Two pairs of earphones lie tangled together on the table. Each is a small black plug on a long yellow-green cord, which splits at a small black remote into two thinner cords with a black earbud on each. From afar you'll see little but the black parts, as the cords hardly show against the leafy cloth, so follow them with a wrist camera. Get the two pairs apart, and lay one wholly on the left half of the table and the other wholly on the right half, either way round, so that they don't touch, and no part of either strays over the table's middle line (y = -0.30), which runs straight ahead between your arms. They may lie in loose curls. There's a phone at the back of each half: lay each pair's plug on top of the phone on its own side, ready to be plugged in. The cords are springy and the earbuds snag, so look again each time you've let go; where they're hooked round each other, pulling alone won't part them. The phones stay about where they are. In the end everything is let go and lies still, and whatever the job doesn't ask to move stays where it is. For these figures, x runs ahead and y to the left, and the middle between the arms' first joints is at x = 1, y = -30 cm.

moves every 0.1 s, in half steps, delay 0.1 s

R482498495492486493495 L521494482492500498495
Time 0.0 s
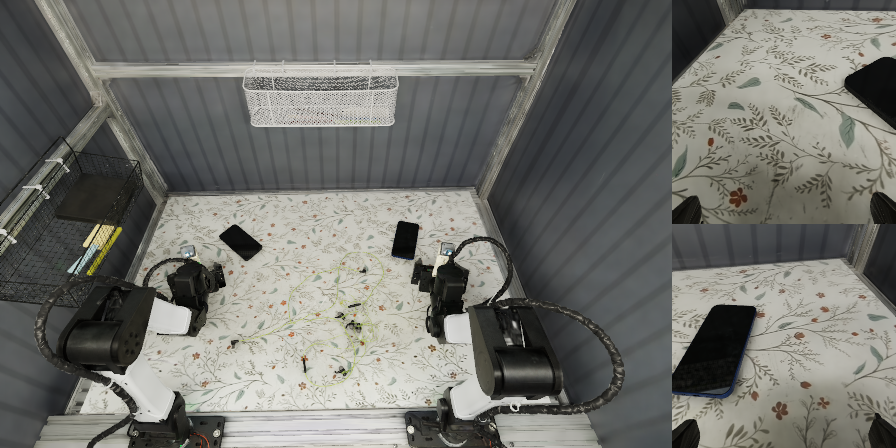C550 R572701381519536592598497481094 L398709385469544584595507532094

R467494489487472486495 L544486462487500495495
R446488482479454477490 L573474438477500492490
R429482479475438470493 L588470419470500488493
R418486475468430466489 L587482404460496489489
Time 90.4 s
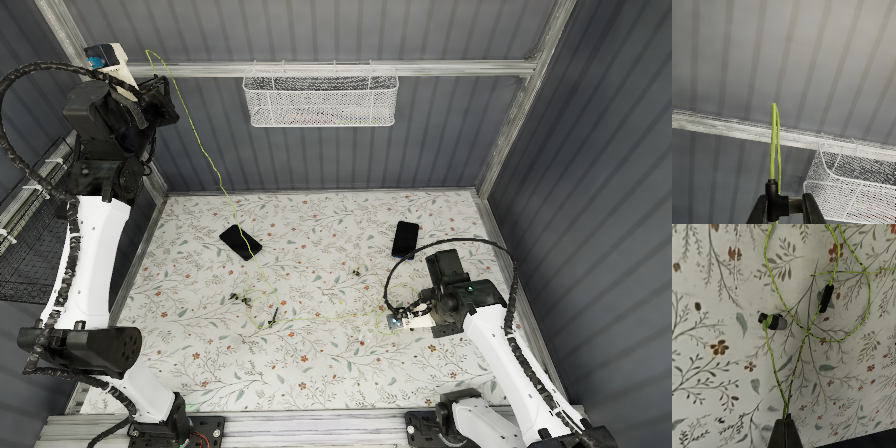C550 R560693335499596530485471594001 L415578410505489599597476493019

R534544492504518502500 L496470500512500502500
R537554495505520503500 L496472500512500502500
R547572489503526504500 L493464501514500503500
R535552494504518502500 L496470500512502502500
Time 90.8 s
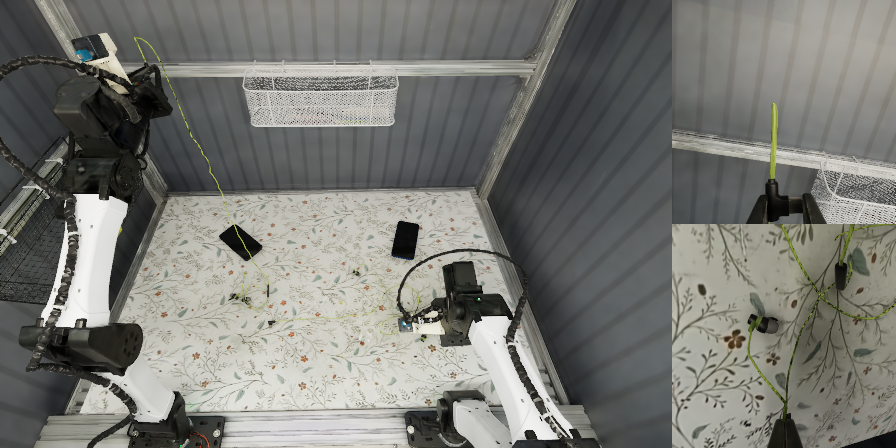C550 R567701332502596527499473596001 L414573411503483598597477493019

R529542502506514501500 L496472498512502502500
R525540505508514502500 L498476499511502501500
R529548498504516500500 L497476501510502503500
R525544496502514501500 L500478500508502502500
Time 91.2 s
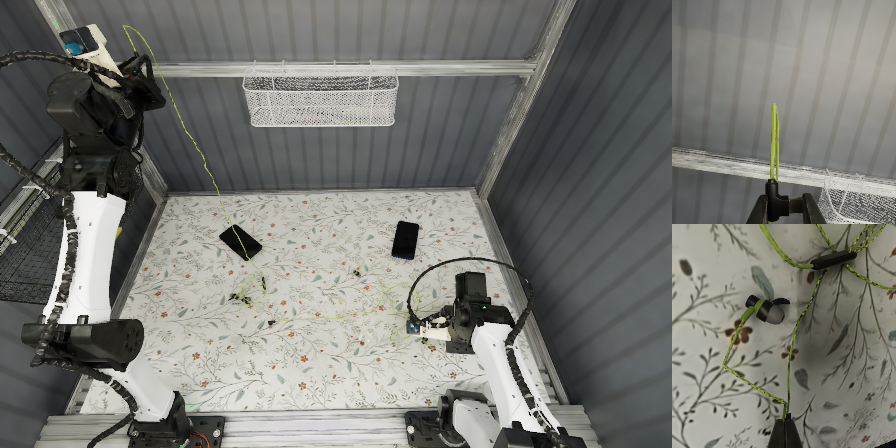C550 R572708331504596528508472596001 L412568410502476597597478493019

R519534499504510500500 L502484501505502503500
R516528500504510500500 L504488500504504502500
R513526498504506500500 L504494502504504502500
R507520499 L504500502
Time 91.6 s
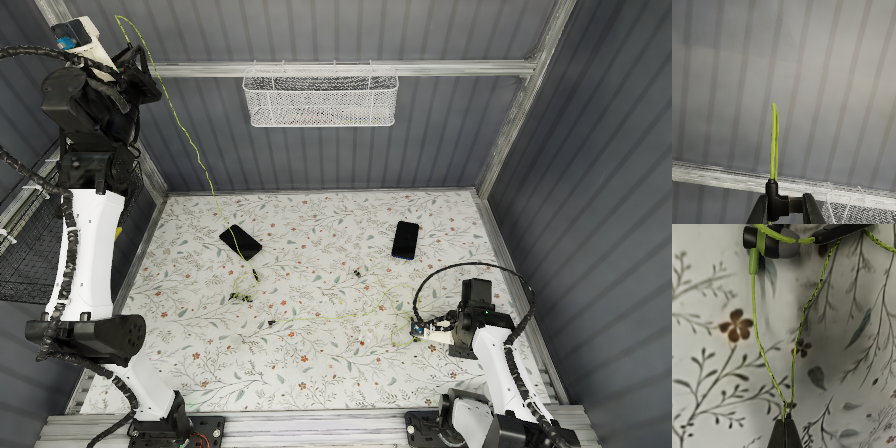C550 R575712331505596528514472595001 L411565410501473596598479493019

R503522499 L505504503
R498524499 L509508505
R497528496 L509510505
R498528495 L509510505497504501500
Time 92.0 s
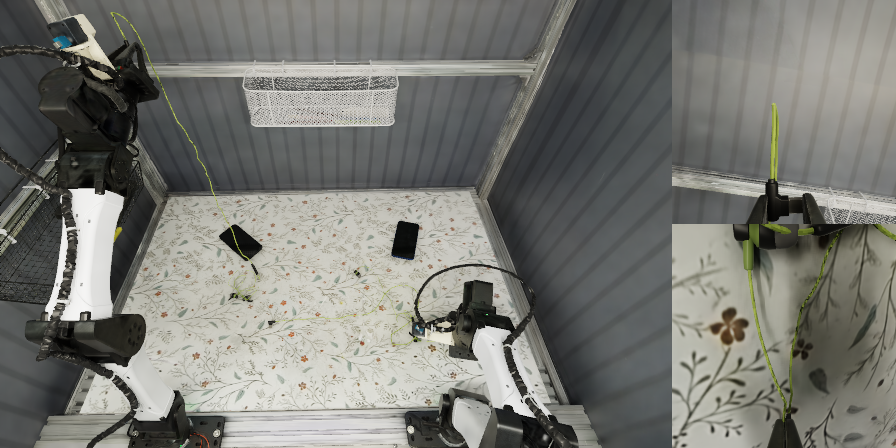C550 R576714331505596528515471595001 L410564410501471596598479493019

R499520497500500500530 L509510505
R499514497502500501530 L507510504
R499510497502500501517 L507510504
R499508497 L505506503
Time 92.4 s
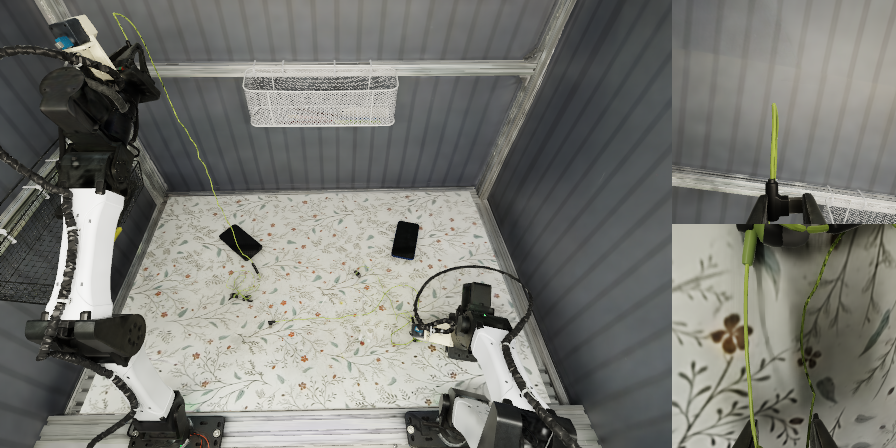C550 R576715331505596528515471595029 L411565411502472596598480492019

R498510495 L504502497
R498510495 L502498496
R498508495 L502498496
L501494494
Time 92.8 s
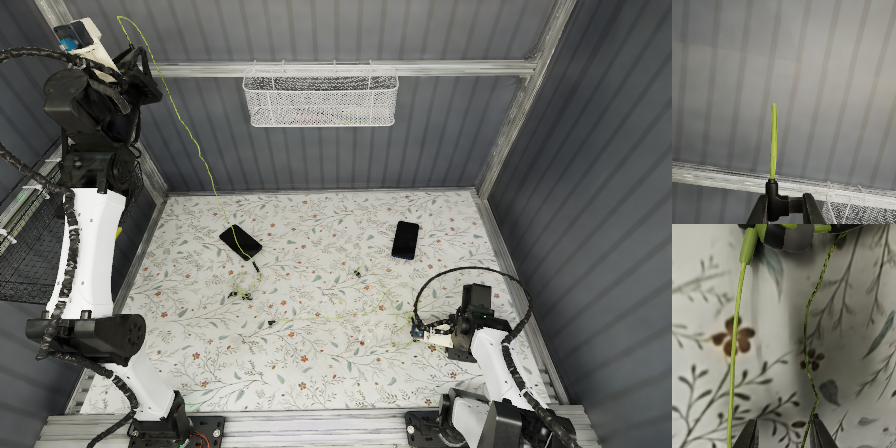C550 R576717330505596528515472595029 L411566411502473596598480492019

L498494495
L498494495
L498494495
L500494496
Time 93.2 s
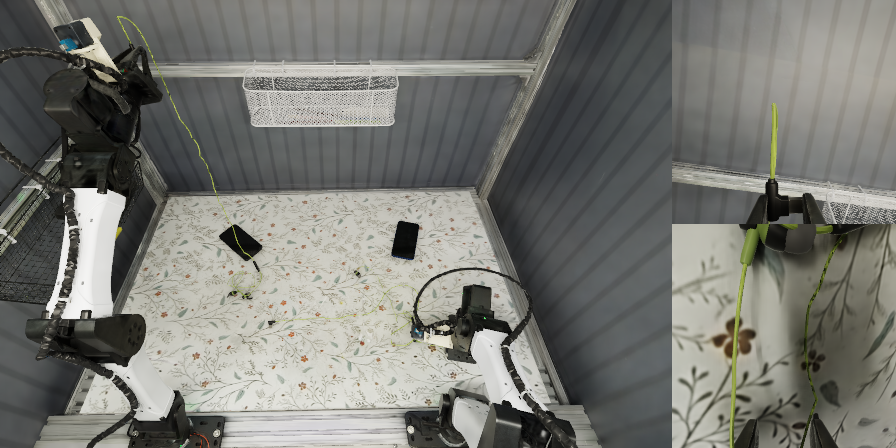C550 R576716331505596529515471594029 L411566411502473596598480492019

L498494495
L498494495
L498494495
L500494496
L500494496
L500494496
L500494496
R500484500 L499522481492498498500
R500470500 L499550470484494496500
R500454500 L497576460478492495500
R502456505 L501558469482492495500
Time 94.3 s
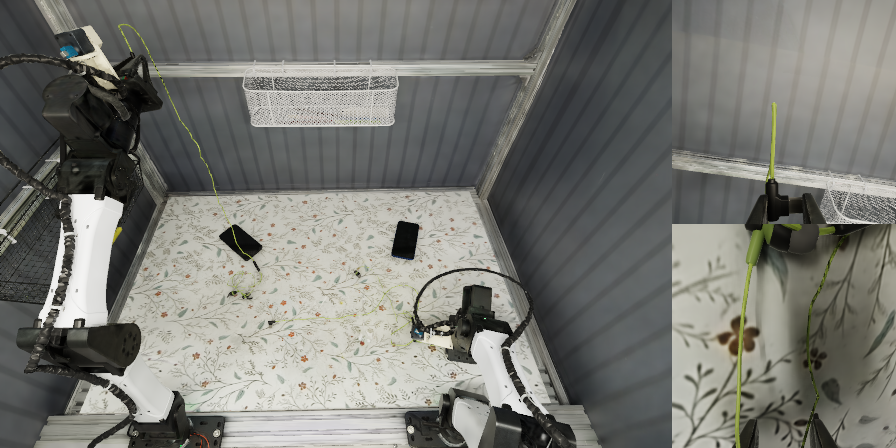C550 R576714330505596529515470594029 L411571407501479598598479494019

R498448504 L498564474483490493500
R494444499495498502500 L497578480479488493500
R492432498494496503500 L496602477473488492500
R494444499 L496578482479490493500
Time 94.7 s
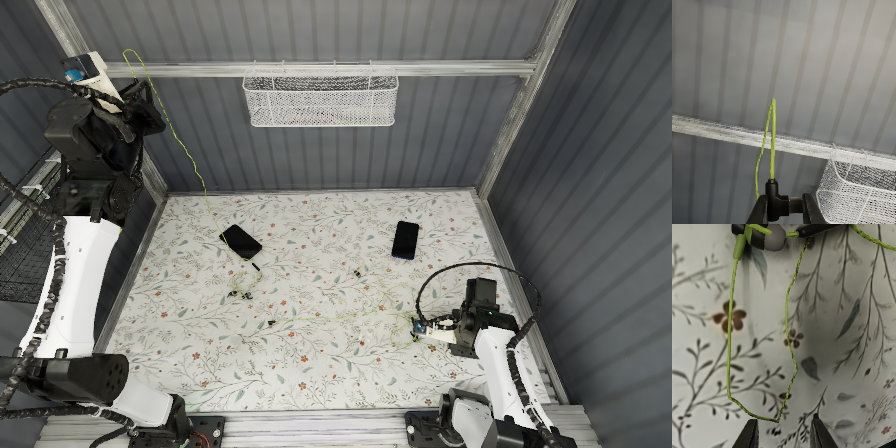C550 R576706332505595530515470594029 L411581401497488599597477500019

R480454496494496503500 L494576478479488493500
R468460492490496506500 L496582475477488492500
R459452496490494506500 L496600470471486491500
R470460500493500505500 L495584479474488493500
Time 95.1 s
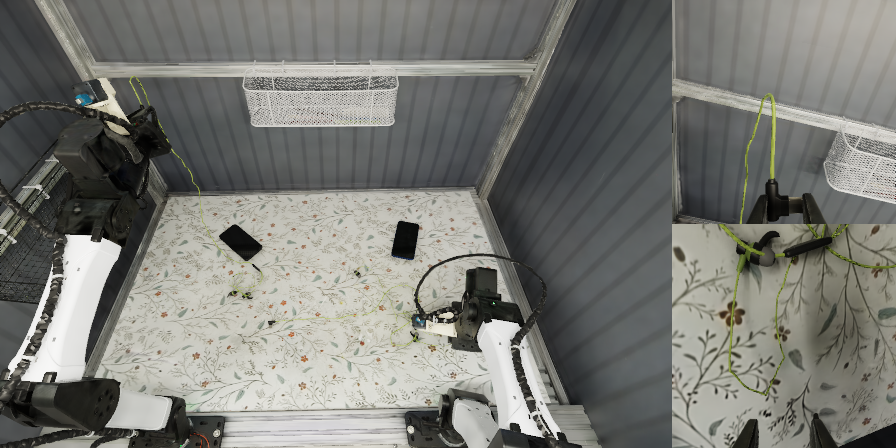C550 R572699332502596528511472595029 L411591395493497600596475506019

R462472499493502505500 L494584478474488493500
R449480497491502504500 L493592476474486493500
R437478502491502504500 L497608469470486492500
R457478504495506502500 L497586476474488493500
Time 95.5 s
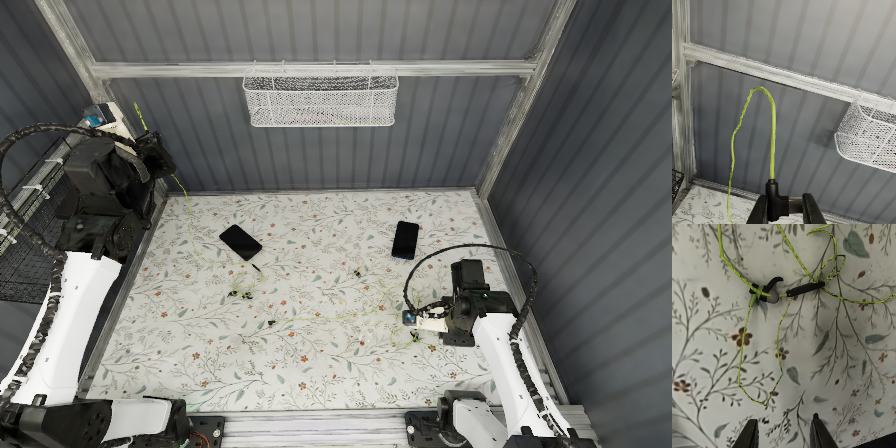C550 R563696332497597525506475597029 L411601389488508599595473513019

R460484506495510502500 L493586476476488494500
R453490506495510502500 L491592475474486493500
R440490510495506502500 L494610469470486492500
R456488510497508501500 L496588477474488493500
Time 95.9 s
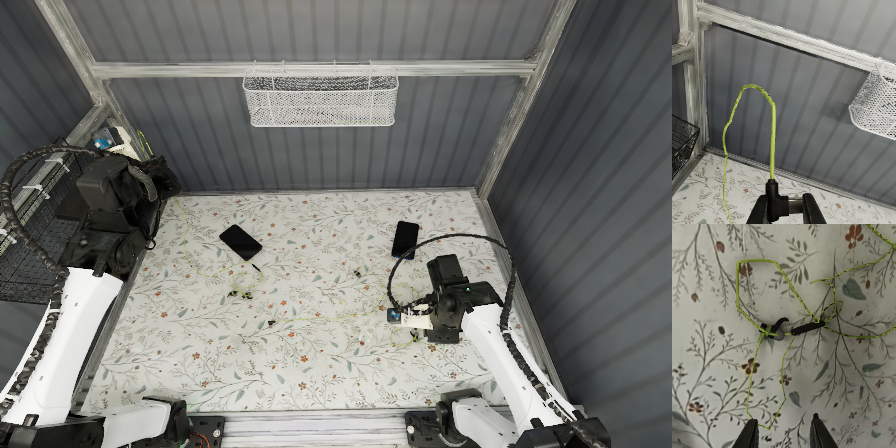C550 R554696333495598521505479598029 L411612384485519597594472520019

R457486513498510499505 L495590477474486493500
R451486514498508499505 L493596476473486494500
R437488515497504501500 L491612470469484494500
R454490513499506502500 L492592477475486495500
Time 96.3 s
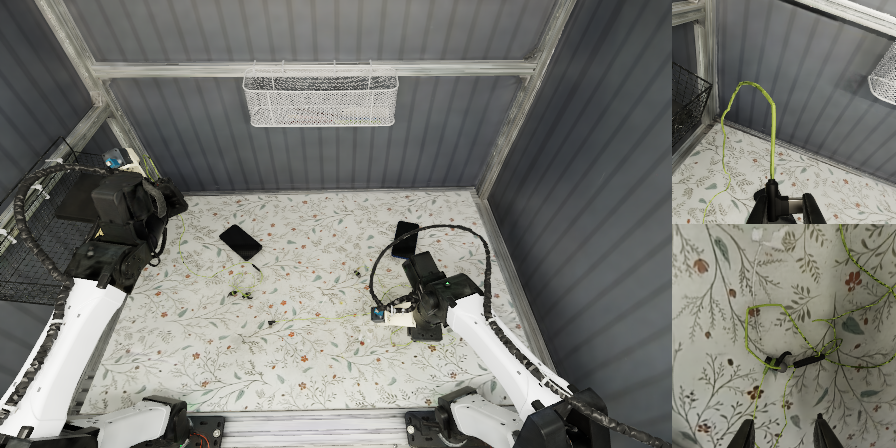C550 R545696333493598518503482598033 L411623380481530594592472527019

R453490515501508503500 L490592481475486495500
R445488520501506503500 L490598481473486494500
R430488523501504503500 L488610477469484494500
R444488522 L490592481475488495500
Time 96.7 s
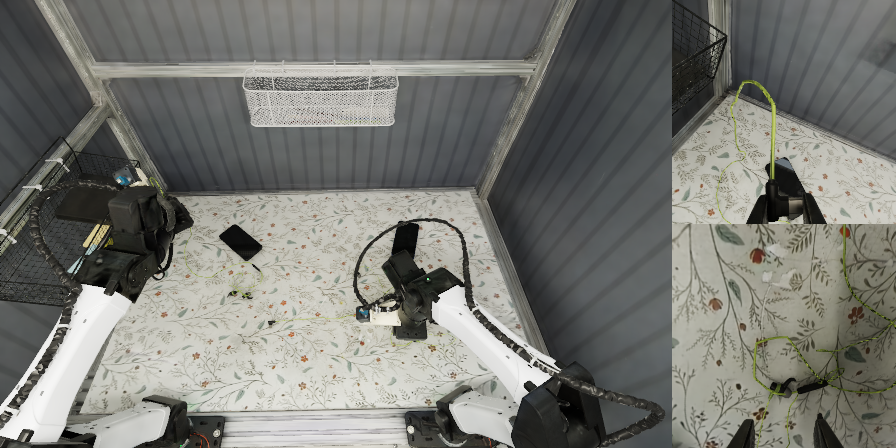C550 R537696334492599515502485599033 L410635377478541589590472535019

R445488520503506504500 L490592481475488495500
R441488520502504505500 L489596483475486495500
R427488521500502504500 L487608482471484495500
R442490518 L490592485474486497500
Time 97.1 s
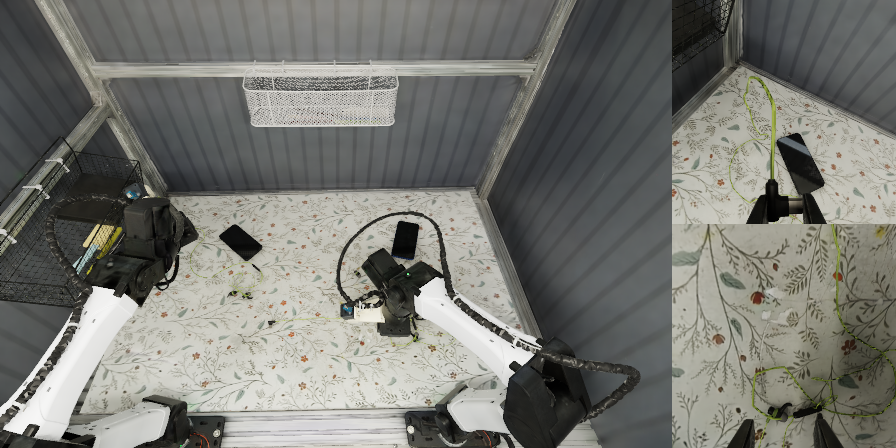C550 R528696335491599513501487599033 L409646374476550583587474541019

R438490516500504504500 L489596487474486497500
R435490514499502506500 L488606489471486498500
R422492516498500508500 L486622488467484498500
R438494514499502506500 L485604490471486498500
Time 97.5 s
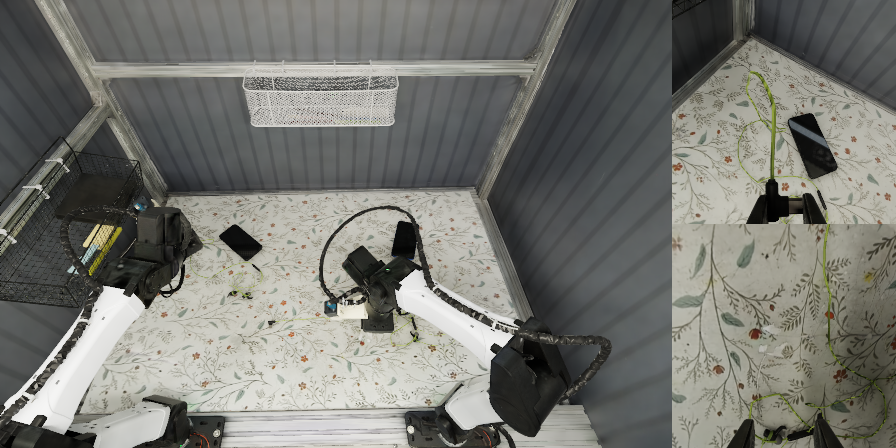C550 R519696337490599512499488599033 L409658373474559577585476547019

R436494513498502508505 L484602491471486498500
R430494514498502508505 L483602493472486496500
R418496516498500508500 L482618495468484496500
R434498512499500506500 L486602492472488496500
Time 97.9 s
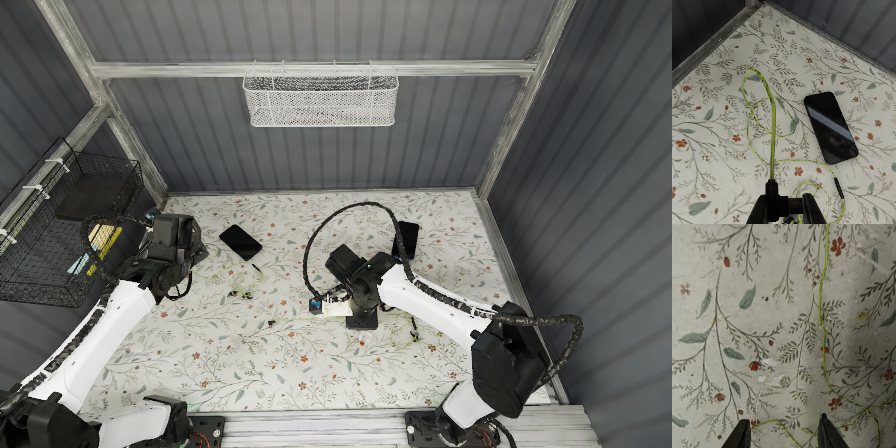C550 R510696338488599510498490599038 L408670373472568568582480554019

R434500512498500508500 L489596503472488496500
R431502512496500507500 L489594517473486494500
R418504516496500507500 L487606527471486495500
R433504509496500507500 L490580522478488495500
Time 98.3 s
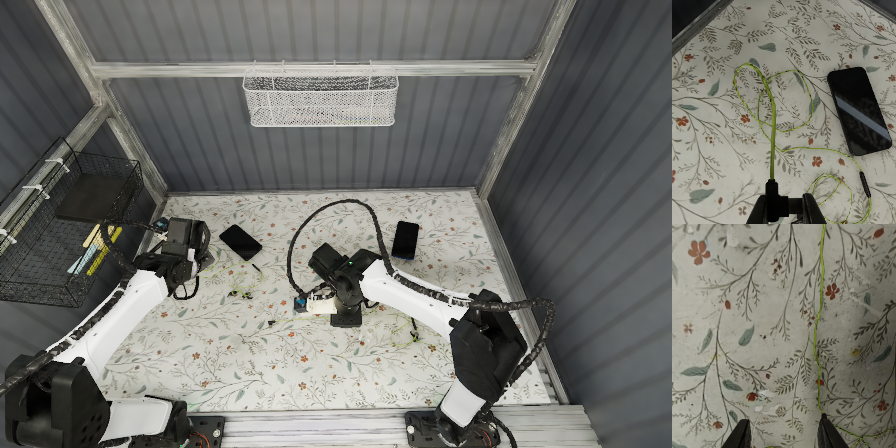C550 R501697340486599508496492600038 L407685374470577556579487560019

R436506508496500507500 L493554537482488495500
R433506509496500507500 L494540556483486493500
R417510514496498507500 L493550571476486494500
R433510509497498505500 L492556544475488495500
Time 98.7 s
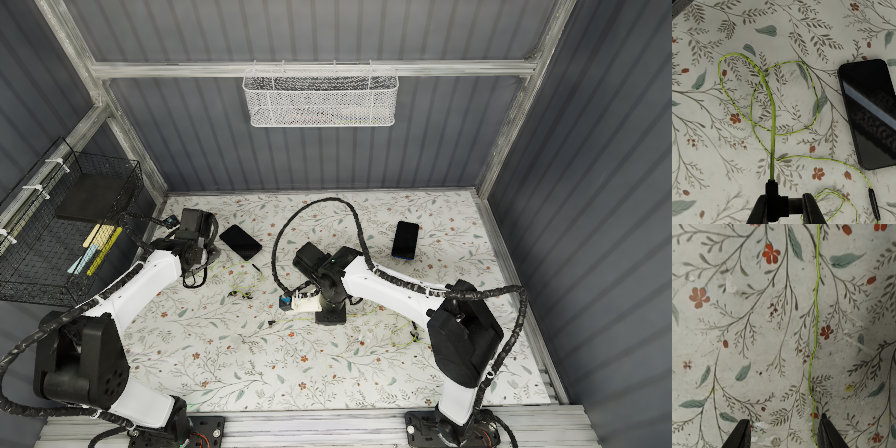C550 R493699341483598506495493600038 L407689383471581551576488564019

R434512507496500507500 L497556535471488495500
R432510508496500507500 L502550538468488496500
R418512512496498507500 L505552557466486495500
R434512507494498506500 L499554531468488496500
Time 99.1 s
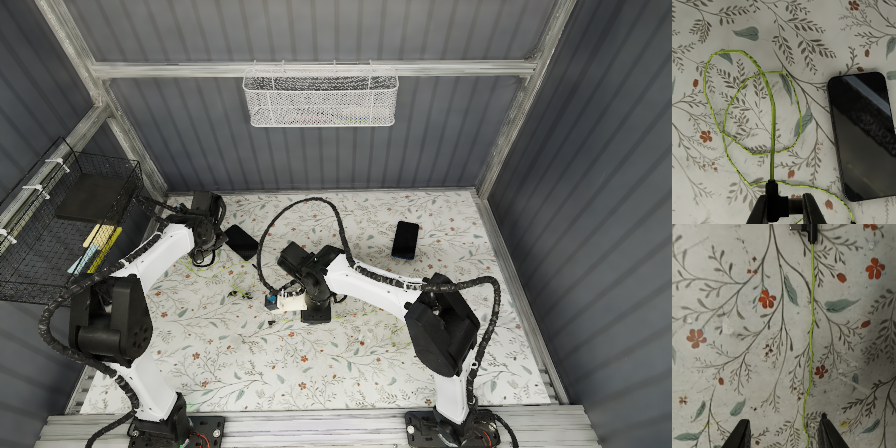C550 R483701343481598504493495600038 L409693397472586542573491568019

R436514504494498506505 L506560517471490498500
R434514504494498506505 L519558515477492501500
R423516508494498506500 L529556534483494502500
R437516502494498503500 L526556523483494502500
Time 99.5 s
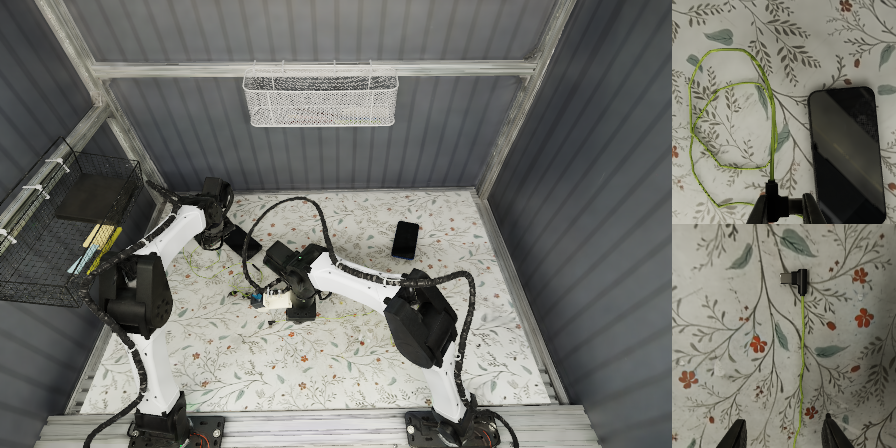C550 R473704345477597502491496599042 L411698406472589537571493570019

R449516497495500502500 L529554514482496504500
R457512495493500501500 L527548506484496505500
R456512496495500502500 L524546506485496506500
R461512497 L521546500485496506500
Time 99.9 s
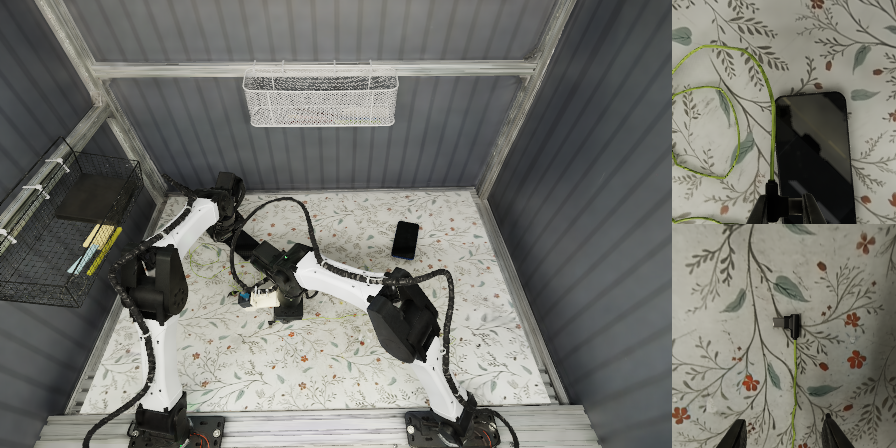C550 R467705346476597500490497599042 L416700411473589536571493570019

R469514494494500499500 L514546496485496506500
R473512494 L508544493484494507500
R473510494 L506542489484496507500
R477510492496500500500 L506542489484496507500
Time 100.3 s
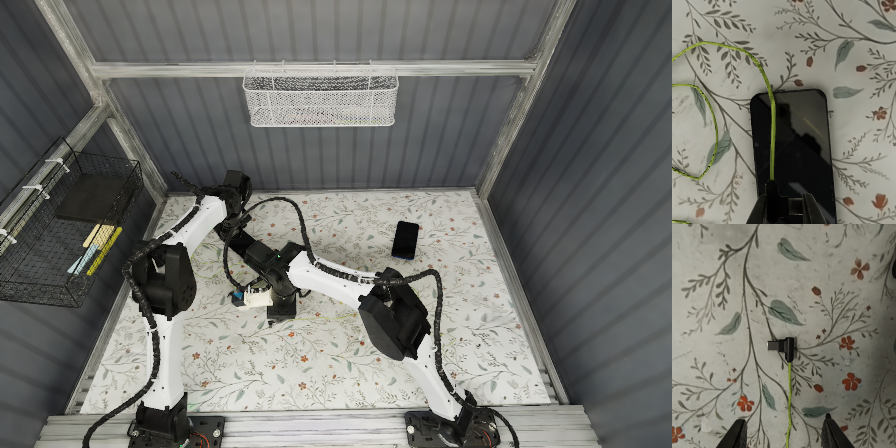C550 R463706347475597499489498599042 L420702415474590536570492570019

R477510492 L504542489484496507500
R477512492 L505542491486496508500
R478510495 L502542488486496508500
R483510493 L499542481486496508500
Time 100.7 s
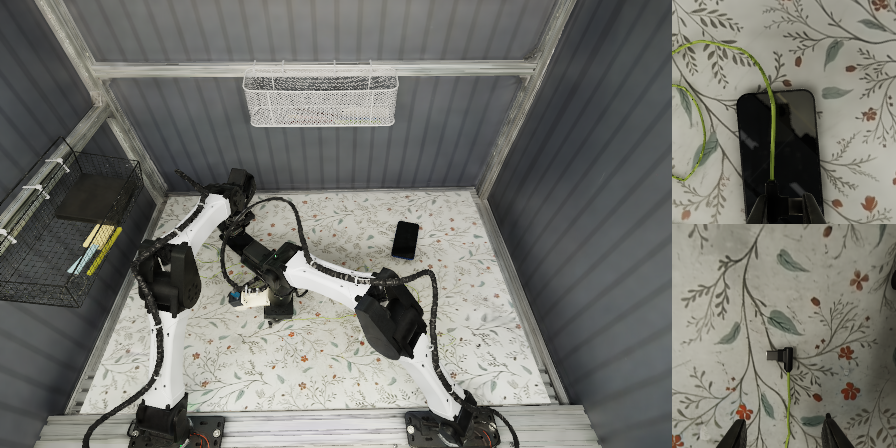C550 R461707347475597499489498599042 L421703416474590536570492570019

R486510492 L495538481486496508500
R489508491 L493538480486496508500
R489508491 L492538482486496508500
R489508491 L492536482486496508500
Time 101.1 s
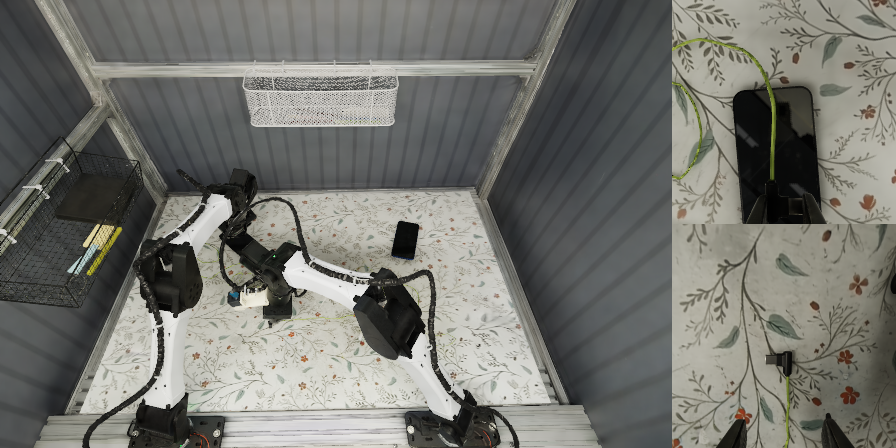C550 R461707347475597498489499599042 L422703416474590535570492571019

R490508492 L494532483488498509500
R496506495 L495520488492498507500
L497504494
L496500498
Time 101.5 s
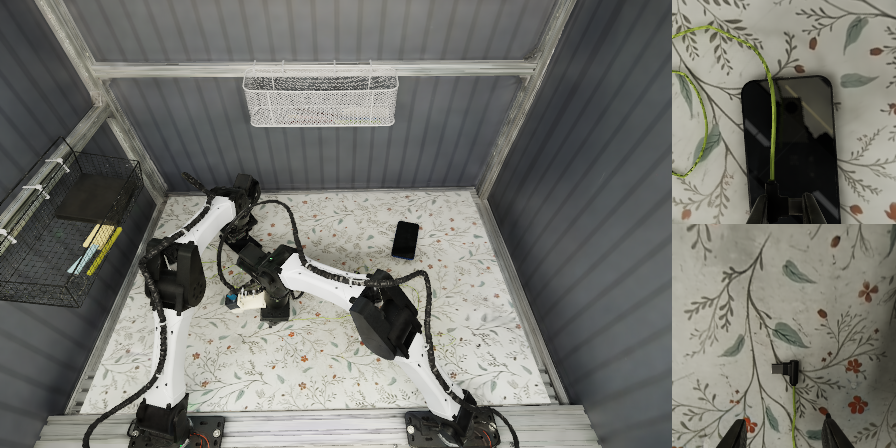C550 R459708345476597497489500599042 L421708414471591530570499572019

hold
hold
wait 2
R493518501 L501512503501500498507
R487536499 L500524504
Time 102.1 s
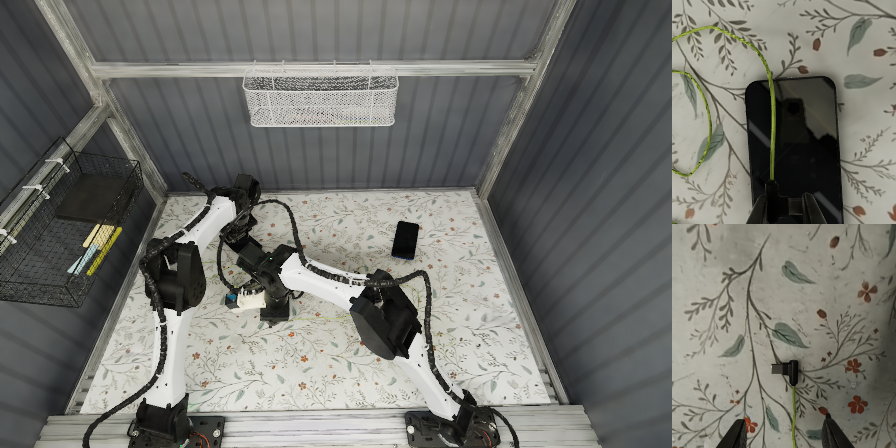C550 R459708346475597497489500599042 L421707414470591530569499572019

R479552500 L500538504
R474560497 L501550503
R481554497 L498552499
R488546498 L498548499
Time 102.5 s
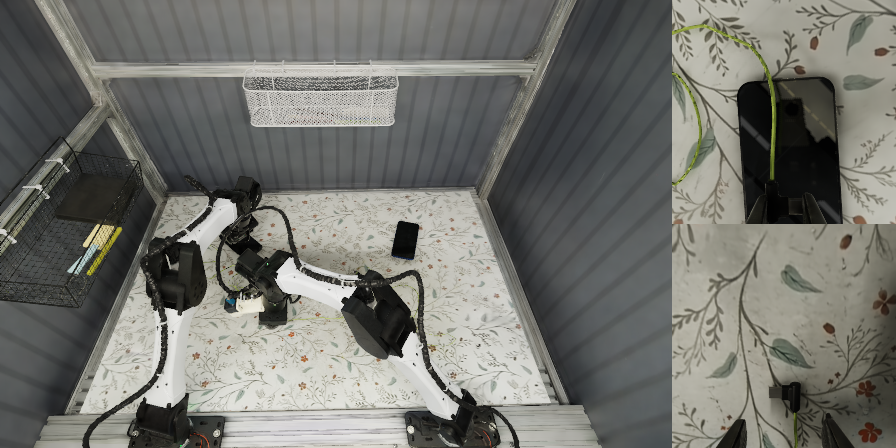C550 R456716345476597496489501599042 L421712414470591530569499572019

R496534498 L498536499
R498528499 L498528499
R501522498500500500495 L498520499498500499519
R501518498500498500495 L499518497498500499519
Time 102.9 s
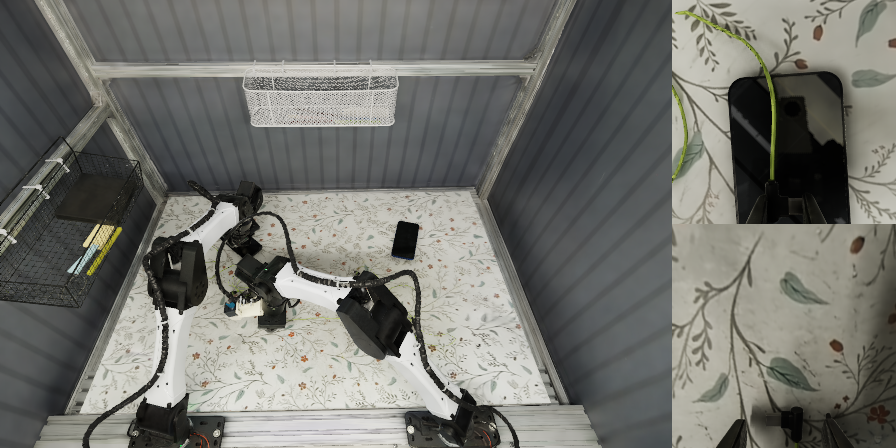C550 R456719345475597497489500599041 L421715415470590531569499572026

R502516496500498500494 L497516496498500499511
R504514497498498499494 L497512496
R505514496498498499494 L497512496
R505514496498498499494 L498512495
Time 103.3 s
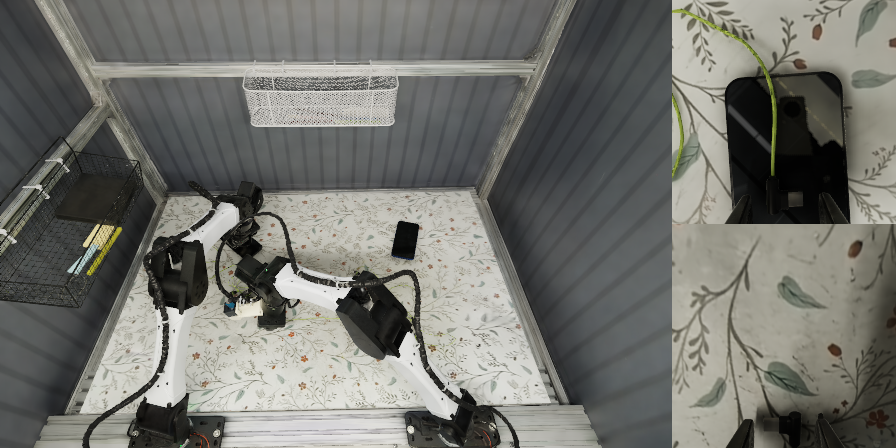C550 R455719345475597497489500599032 L421715415470590531569499572037

R505514496499500497494 L498510495
R503508499501500498494 L499506497
R502504501500500500494
R502504501500500500494
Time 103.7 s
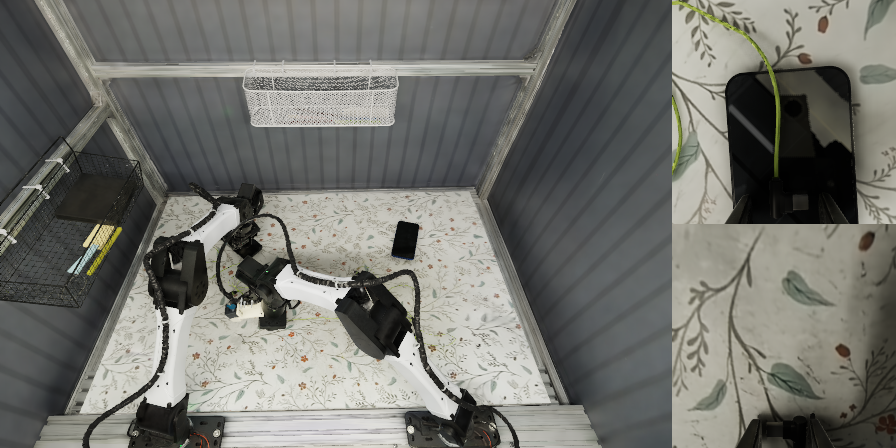C550 R456720345475597497489501599024 L421717414470591530569499572037

R503502499501500498494
R504502497499500497494
R505502498499500497494
R503502499501500498495
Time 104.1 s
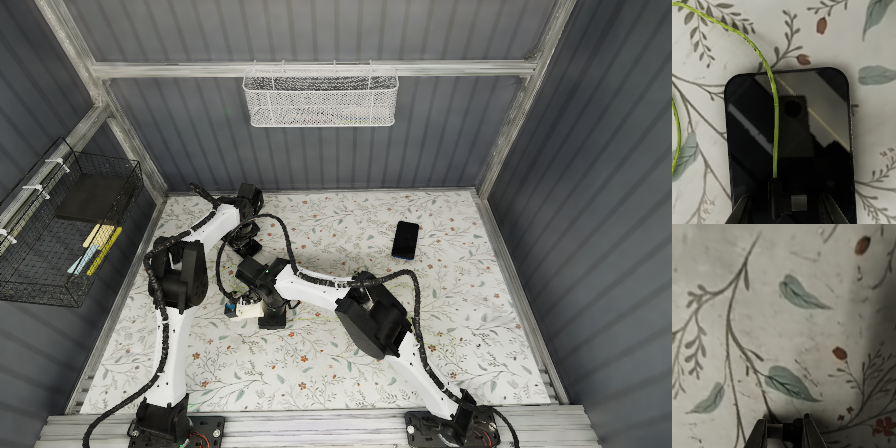C550 R455720345475597497489500599019 L421717414470591530569499572037

R503502499501500498495
R503478499501500498507 L501476498
R503452499 L503450499
R534426521502506501500 L500424488
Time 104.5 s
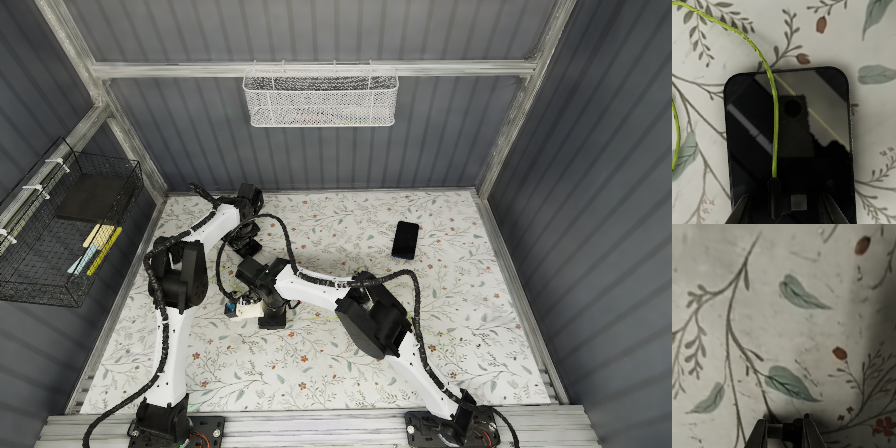C550 R456720345476597496489501599019 L421716414470591529570500572037

R562402546503514506500 L499404481
R571392558506516510500 L491406470
R575386567507518513500 L487402465
R564392558507514516500 L485408462505500498500
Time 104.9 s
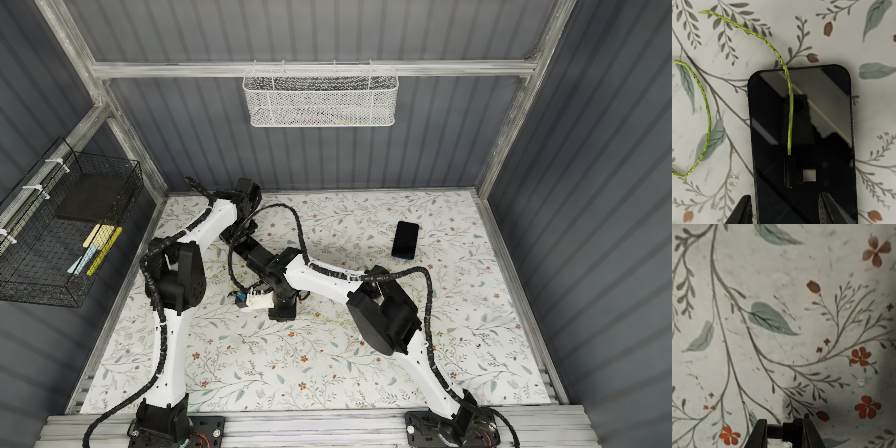C550 R466711352476597498498501600019 L421707411470591529570500572037

R541422529505506512500 L490432469
R546438525503504511500 L485444469
R550444530503506511500 L481448464
R565438540505508512500 L476442457
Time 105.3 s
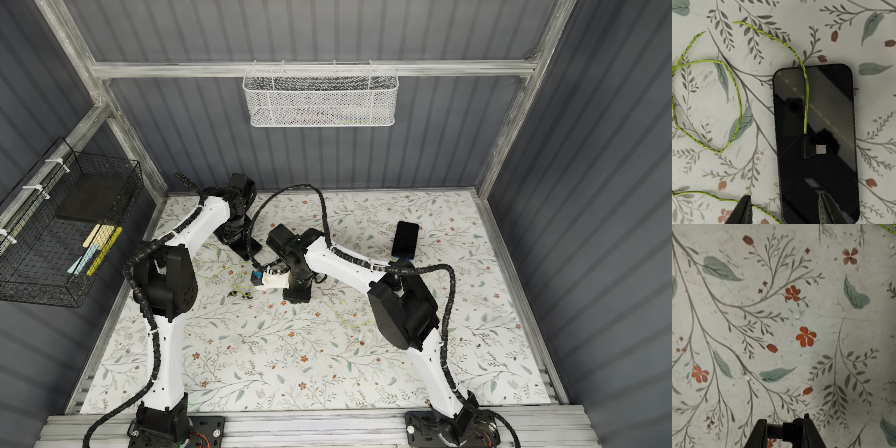C550 R474707357474597499503502600019 L419702406470591528569501572037

R550436541507508513500 L479438472505500498500
R550440541508508514500 L478434474507500499500
R551452540508506514500 L478440470507502499500
R561460543508508514500 L475442459
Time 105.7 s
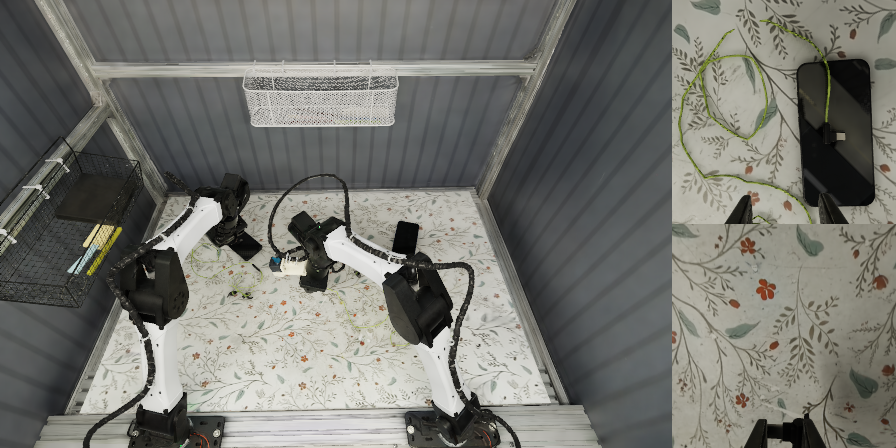C550 R485704363473596500510502599019 L417697401470591527569501572037

R544458540508506514500 L480444471
R545456547512506516500 L486452488507500499500
R545456550514506517500 L492464498
R555460553514508517500 L493474496
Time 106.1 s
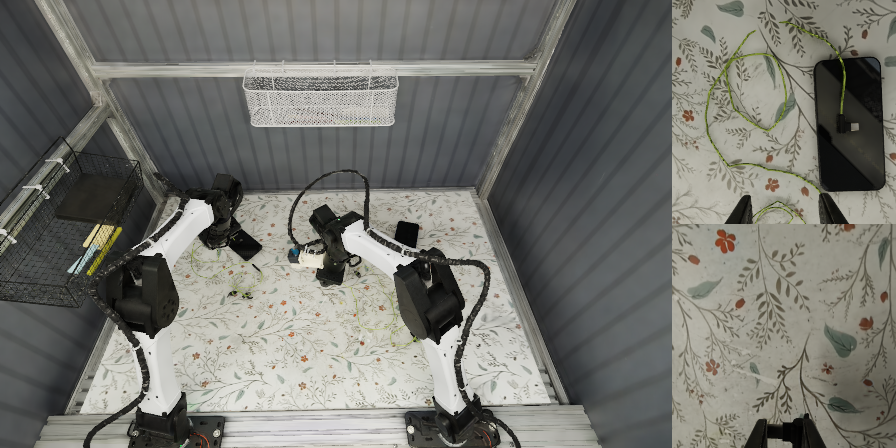C550 R494706369471596502516503599019 L415693397470591528569500572037

R539458545513506514500 L494474499
R542458548513506514500 L494474499
R545460550513506514500 L494474499
R555464553513506514500 L496476503
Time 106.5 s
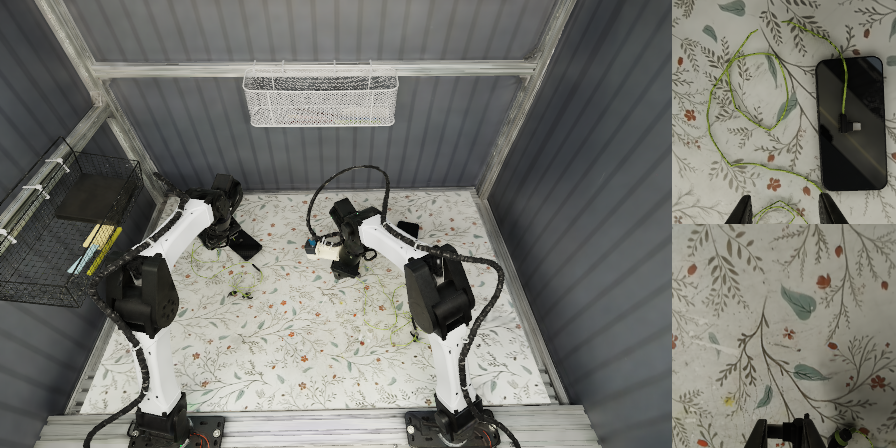C550 R503706375470595504522503598019 L415693397470591528569500572037

R544466545513506514500 L498478504
R547470547512506511500 L500488504
R547472547512506511500 L501496503
R555472553511508513500
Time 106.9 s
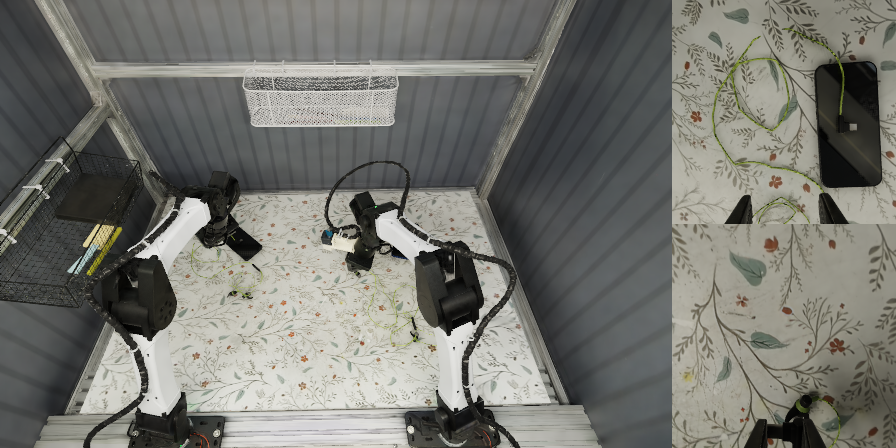C550 R513706382467594507528502596019 L414690397470591529569499572037

R543472547510506510500
R547478551510506510500
R547482556510506510500
R554484564509508512500
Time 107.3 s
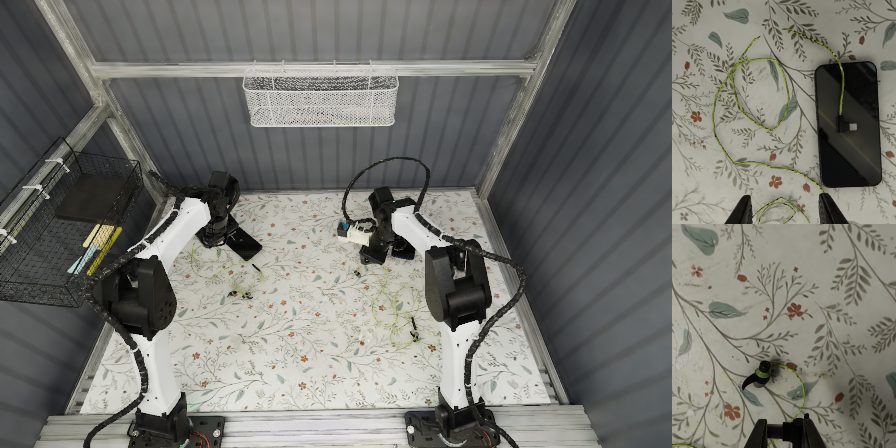C550 R523707388465593510533502594019 L414690397470591529569499572037

R543480554510506510500
R547478556511506509500
R549478557510506510500
R556480563510508510500
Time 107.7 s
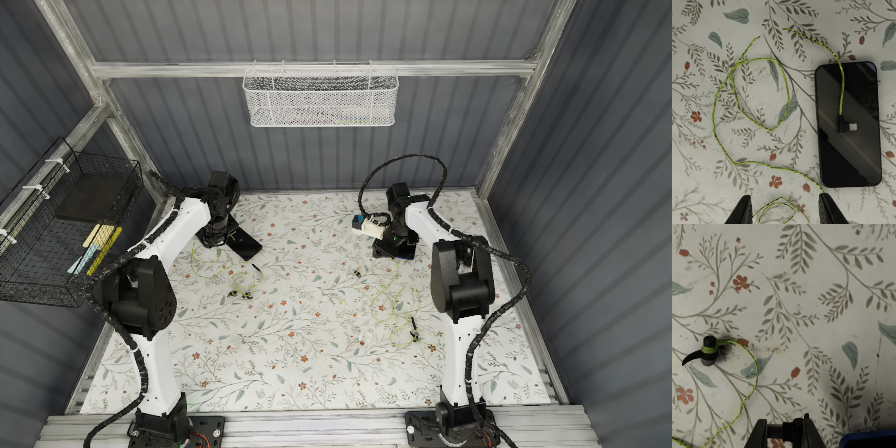C550 R532708395464592514539501592019 L414690397470591529569499572037

R545482547509506509500
R551484544507506508500
R551482549507506508500
R556482556509508509500
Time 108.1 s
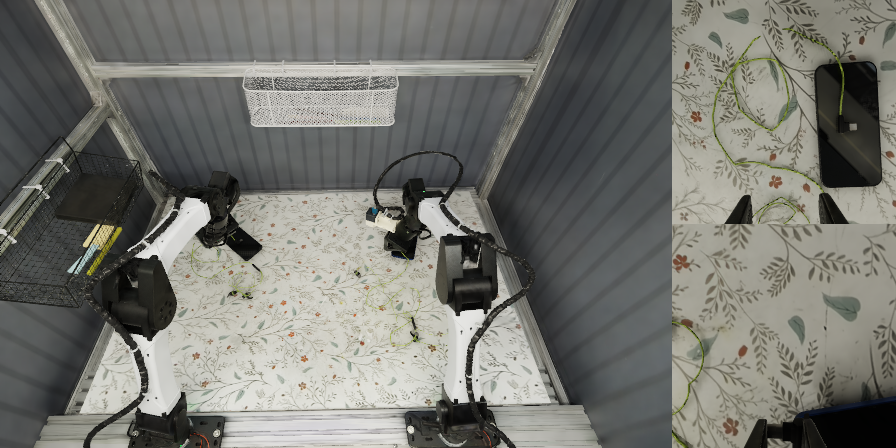C550 R541709402462591517544501590019 L414690397470591529569499572037

R547482544507506508500
R544482536505506507500
R533480532505504507500
R528480532507502508500
